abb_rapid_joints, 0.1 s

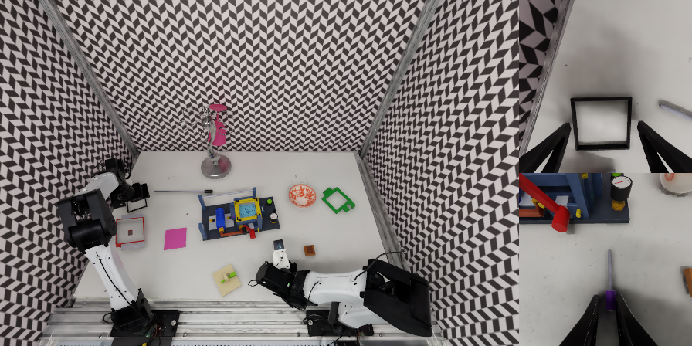R joints 68 75 20 -7 36 49, 180 -118 14, 68 13 -73, 17 -98 -1, 23. L joints 21 125 95 -43 0 -3, 449 478 20, 25 11 -96, 40 -92 0, 89. Camera -107 -60 880, 63 0 -77, 0 -100 -1
T_ROB_R: MoveAbsJ [68.3,75.3,20.0,-6.8,35.6,49.3], vmax, fine, tool0;
T_ROB_R: g_MoveTo 23.2;
T_ROB_L: MoveAbsJ [20.9,124.6,94.5,-43.1,-0.5,-2.7], vmax, fine, tool0;
T_ROB_L: g_MoveTo 89.3;

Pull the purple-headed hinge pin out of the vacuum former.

T_ROB_R: g_MoveTo 23.5;
T_ROB_L: MoveAbsJ [21.3,125.2,93.7,-42.6,0.1,-2.5], vmax, fine, tool0;
T_ROB_L: g_MoveTo 82.2;
